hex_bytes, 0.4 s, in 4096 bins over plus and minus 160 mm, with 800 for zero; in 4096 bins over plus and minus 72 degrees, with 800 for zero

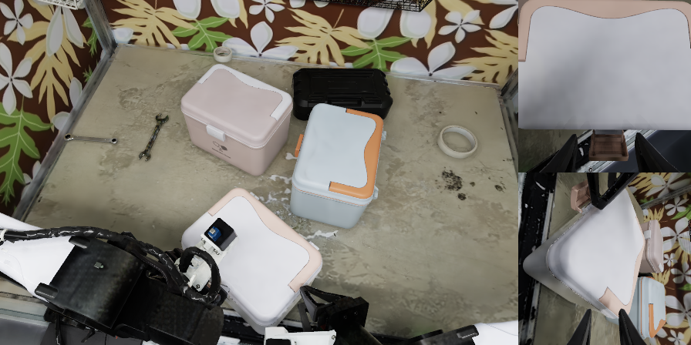R 74 585 136, -47 54 70, 8 -76 64, 30. L -76 589 166, 37 83 41, 75 -1 -66, 56. Camera 755, 0 85 53, 100 0 0

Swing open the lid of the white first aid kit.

7C277376F6E28A479AAF78287FA7E48077917FD6A5
